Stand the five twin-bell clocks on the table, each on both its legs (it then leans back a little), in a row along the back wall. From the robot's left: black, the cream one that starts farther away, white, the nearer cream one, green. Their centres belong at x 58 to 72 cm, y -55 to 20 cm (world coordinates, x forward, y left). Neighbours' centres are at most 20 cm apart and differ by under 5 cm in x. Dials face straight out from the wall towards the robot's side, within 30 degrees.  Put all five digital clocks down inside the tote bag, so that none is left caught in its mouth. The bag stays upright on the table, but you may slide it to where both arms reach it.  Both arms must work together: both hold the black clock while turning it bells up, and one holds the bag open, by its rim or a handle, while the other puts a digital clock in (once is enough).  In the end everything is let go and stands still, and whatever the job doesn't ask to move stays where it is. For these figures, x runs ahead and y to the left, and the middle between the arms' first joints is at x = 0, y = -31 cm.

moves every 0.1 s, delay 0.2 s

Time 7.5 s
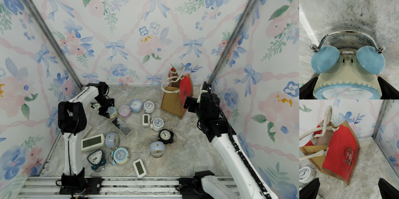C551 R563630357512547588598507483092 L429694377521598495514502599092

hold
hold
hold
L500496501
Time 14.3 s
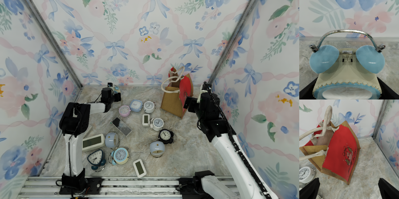C551 R563630357512547588598507483092 L429690419501549587600499500083

L499500508506500501490
L499500506504500501490
L499500504
L499500502
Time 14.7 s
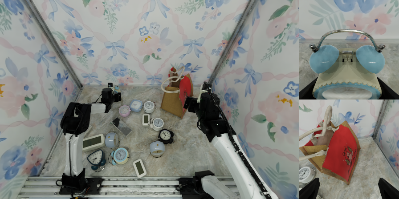C551 R563630357512547588598507483092 L429690421501545589600500499083

hold
hold
hold
L500500500500500500514
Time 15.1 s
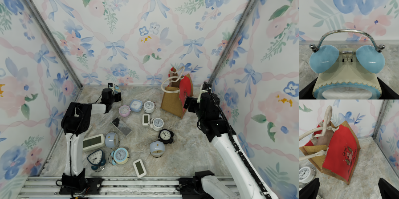C551 R563630357512547588598507483092 L429690421501544590600501499083

L500500500500500500510
L500500499500500500509
hold
R498502499498499499500 L500496500
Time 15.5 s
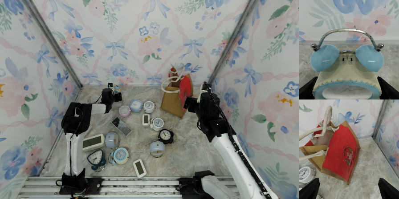C551 R563630357512547588598507483092 L429690421501544590600501499091

R496504498497498498500 L501493500501500500500
R491509495493495495500 L501484501503500500500
R486512493489492492500 L501475502505500499500
R482516490485489489500 L501461503507500499500
R481517488483487487500 L501448503510500499500
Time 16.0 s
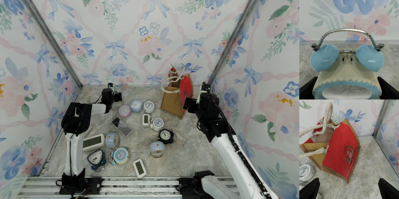C551 R562631356511549586599504484092 L429690421501544590600501499091

R482518485483487486500 L501433503512500498500
R483520482482486485500 L501422503514500498500
R489515485486490489500 L501433502512500498500
R490515487486490488500 L500437499511500498500
